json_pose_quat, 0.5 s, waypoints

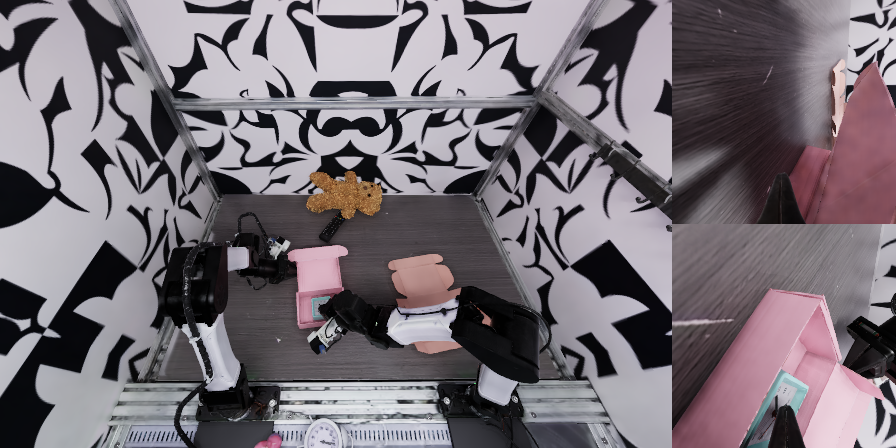R 230 100 42, 44 64 -63, 36 52 78, 0. L 356 177 40, 13 -87 -48, -9 -49 87, 0. Camera -48 65 802, 62 -1 -78, -1 -100 0
{"right": {"position": [0.230, 0.100, 0.042], "rotation": [0.127, 0.267, 0.862, 0.411], "gripper": 0.000}, "left": {"position": [0.356, 0.177, 0.040], "rotation": [0.505, 0.860, -0.004, 0.079], "gripper": 0.000}}

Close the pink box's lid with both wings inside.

{"right": {"position": [0.226, 0.092, 0.031], "rotation": [0.124, 0.268, 0.871, 0.392]}, "left": {"position": [0.342, 0.171, 0.079], "rotation": [0.600, 0.797, -0.007, 0.071]}}
